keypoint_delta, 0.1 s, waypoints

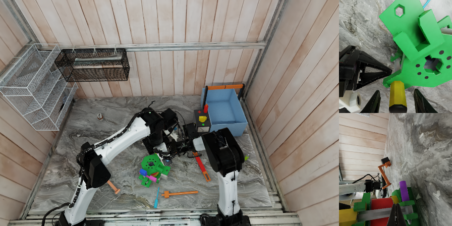R -66 838 430, -95 26 -14, 23 95 22, 0. L -78 762 403, -2 100 3, -87 0 -49, 47. Camera 903, -2 78 63, 100 3 0

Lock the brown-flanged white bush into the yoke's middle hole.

R510501504500501500500501500 L470465449496500497504500501
